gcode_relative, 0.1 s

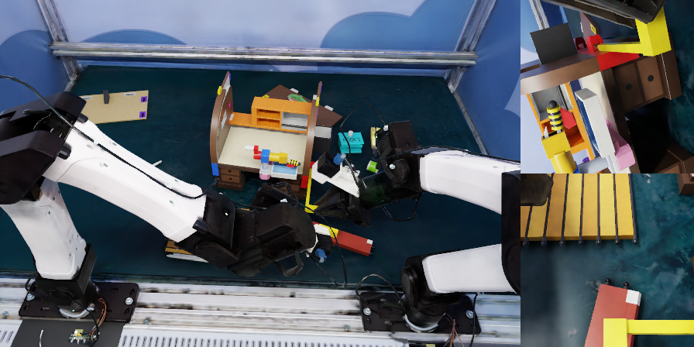R 177 -138 74, 10 78 -62, 99 -12 0, 10. L 152 -53 130, 88 -29 -37, -27 32 -91, 51. Camera -296 -34 686, 67 3 -74, 4 -100 0

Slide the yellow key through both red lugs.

T1 G91 G1 X2.7 Y-0.2 Z-0.3 A0.0 B0.0 C0.0 S0.0
T2 G91 G1 X0.0 Y0.0 Z0.0 A0.0 B0.0 C0.0 S50.7
